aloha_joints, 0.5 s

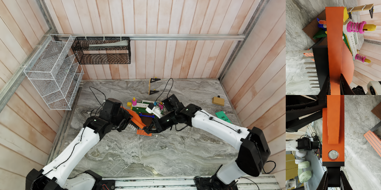R joints 41 91 71 -37 -41 19, 219 30 183, -13 77 -62, 52 -49 -71, 20. L joints -27 67 56 -35 12 -77, 285 126 196, 52 -49 -71, 51 -49 71, 16. Camera -123 71 887, 63 -2 -78, -2 -100 0
[-0.467, 1.166, 0.978, -0.616, 0.203, -1.352, 0.17, 0.719, 1.582, 1.243, -0.649, -0.713, 0.325, 0.21]

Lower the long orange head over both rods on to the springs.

[-0.467, 1.166, 0.974, -0.617, 0.202, -1.371, 0.00, 0.722, 1.574, 1.234, -0.635, -0.707, 0.332, 0.00]
